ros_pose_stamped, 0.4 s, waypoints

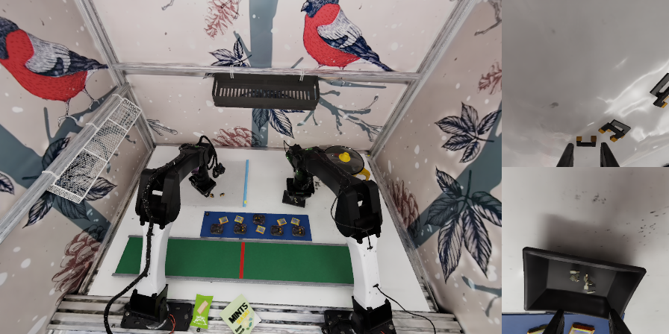R 418 -150 52, -1 -1 -100, -1 -100 1, 34. L 444 238 20, -1 0 -100, -64 -76 1, 23. Camera -82 29 809, 66 2 -75, 4 -100 1
right_pose: {position: {x: 0.4181, y: -0.1503, z: 0.0520}, orientation: {x: 1.000, y: -0.004, z: -0.005, w: 0.005}}
right_gripper: {position: 0.0343}
left_pose: {position: {x: 0.4437, y: 0.2376, z: 0.0198}, orientation: {x: 0.939, y: -0.343, z: -0.005, w: 0.002}}
left_gripper: {position: 0.0231}

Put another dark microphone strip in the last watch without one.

right_pose: {position: {x: 0.4182, y: -0.1502, z: 0.0522}, orientation: {x: 1.000, y: -0.005, z: -0.004, w: 0.004}}
right_gripper: {position: 0.0340}
left_pose: {position: {x: 0.4405, y: 0.2389, z: 0.0137}, orientation: {x: 0.942, y: -0.336, z: -0.010, w: -0.001}}
left_gripper: {position: 0.0241}
